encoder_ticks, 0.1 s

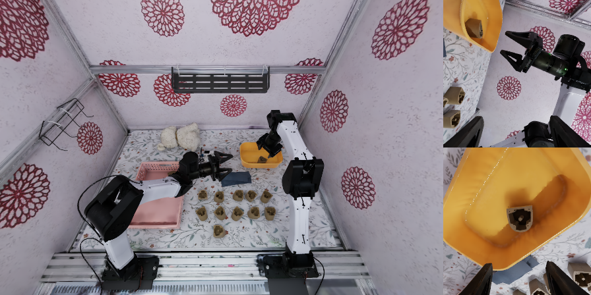R joints 1 134 133 -83 -6 52, 474 -269 128, 11 11 -99, -75 -64 -16, 57. L joints -36 109 58 43 33 -102, 361 -80 193, 33 -94 -10, 28 -1 96, 71. Camera -52 -41 799, 64 -1 -77, -1 -100 0
2065,3574,3556,1109,1974,2637,57,1635,3293,2713,2542,2429,892,71

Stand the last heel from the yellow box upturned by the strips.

2079,3623,3571,1144,2053,2502,58,1635,3293,2713,2542,2429,892,72
